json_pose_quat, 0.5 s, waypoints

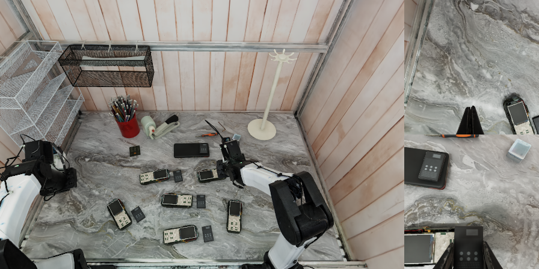R 384 -175 56, 58 11 -81, 16 -99 -1, 35. L 262 384 140, 35 11 -93, 29 -96 0, 0. Camera -120 -73 870, 64 -1 -77, -1 -100 0
{"right": {"position": [0.384, -0.175, 0.056], "rotation": [0.032, -0.948, -0.076, -0.307], "gripper": 0.035}, "left": {"position": [0.262, 0.384, 0.140], "rotation": [0.026, -0.971, -0.146, -0.186], "gripper": 0.000}}

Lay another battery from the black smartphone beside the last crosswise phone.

{"right": {"position": [0.369, -0.216, 0.033], "rotation": [0.042, -0.938, -0.109, -0.326], "gripper": 0.030}, "left": {"position": [0.262, 0.385, 0.141], "rotation": [0.028, -0.971, -0.146, -0.185]}}
